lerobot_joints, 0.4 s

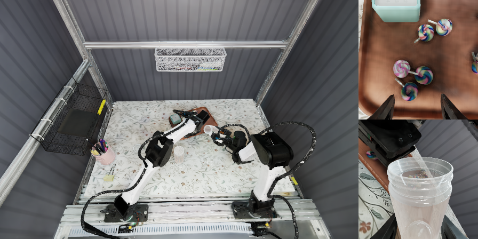R joints 8 112 30 67 -26 -54, 420 -171 80, 80 56 -21, 51 -47 72, 55. L joints -42 146 130 -59 -22 -64, 450 -15 36, 43 15 -89, 40 -91 4, 58. Camera -123 55 876, 63 -1 -78, -2 -100 0
{"right_j1.pos": 7.9, "right_j2.pos": 112.0, "right_j3.pos": 30.4, "right_j4.pos": 67.4, "right_j5.pos": -26.5, "right_j6.pos": -54.1, "right_grip.pos": 60, "left_j1.pos": -42.2, "left_j2.pos": 146.2, "left_j3.pos": 129.7, "left_j4.pos": -59.5, "left_j5.pos": -22.2, "left_j6.pos": -64.2, "left_grip.pos": 64}

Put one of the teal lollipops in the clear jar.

{"right_j1.pos": 7.9, "right_j2.pos": 112.0, "right_j3.pos": 30.4, "right_j4.pos": 67.4, "right_j5.pos": -26.5, "right_j6.pos": -54.1, "right_grip.pos": 44, "left_j1.pos": -42.3, "left_j2.pos": 148.9, "left_j3.pos": 129.7, "left_j4.pos": -60.0, "left_j5.pos": -24.0, "left_j6.pos": -64.3, "left_grip.pos": 64}
